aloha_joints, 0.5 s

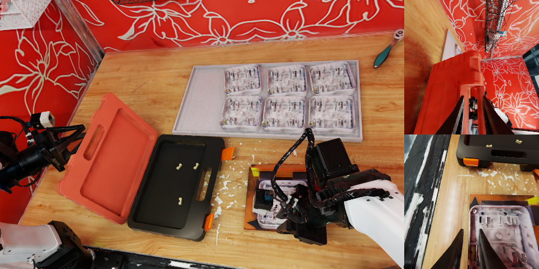R joints 22 67 22 -31 -37 -67, 137 -140 42, -2 65 -76, 100 4 0, 27. L joints 44 70 36 -44 82 -3, 250 309 195, 70 -71 -13, -1 -19 98, 32. Camera -92 -191 705, 53 32 -79, 19 -95 -26
[0.766, 1.217, 0.627, -0.772, 1.432, -0.061, 0.34, 0.383, 1.161, 0.389, -0.535, -0.654, -1.167, 0.29]

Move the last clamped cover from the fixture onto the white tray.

[0.766, 1.217, 0.627, -0.772, 1.432, -0.061, 0.35, 0.376, 1.161, 0.369, -0.533, -0.680, -1.179, 0.30]
